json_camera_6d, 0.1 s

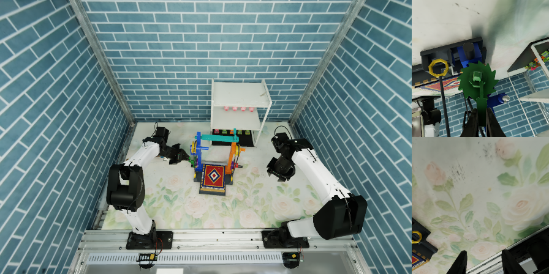R 324 188 797, 1 63 77, 77 49 -41, 40. L -96 112 893, 72 33 61, 8 -91 40, 11. Camera 892, 0 -63 -78
{"right": {"position": [0.324, 0.188, 0.797], "rotation": [0.637, -0.599, 0.484, 0.771, 0.491, -0.406], "gripper": 0.040}, "left": {"position": [-0.096, 0.112, 0.893], "rotation": [-0.692, 0.239, 0.681, 0.075, -0.914, 0.398], "gripper": 0.011}}

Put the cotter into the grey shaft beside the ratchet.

{"right": {"position": [0.324, 0.188, 0.797], "rotation": [0.637, -0.599, 0.485, 0.771, 0.490, -0.407], "gripper": 0.040}, "left": {"position": [-0.096, 0.119, 0.898], "rotation": [-0.694, 0.258, 0.672, 0.072, -0.904, 0.422], "gripper": 0.000}}
